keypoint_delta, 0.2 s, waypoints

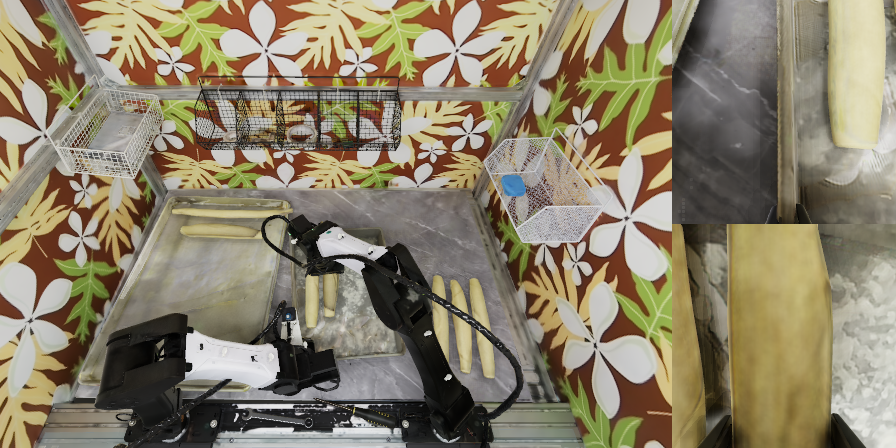R -15 850 515, 17 94 30, 98 -18 1, 47. L -103 849 296, -6 74 67, 99 -2 11, 9. Camera 881, 0 78 63, 100 0 0

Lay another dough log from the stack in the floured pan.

R483505483524498482435518482 L505501500496500499514500502
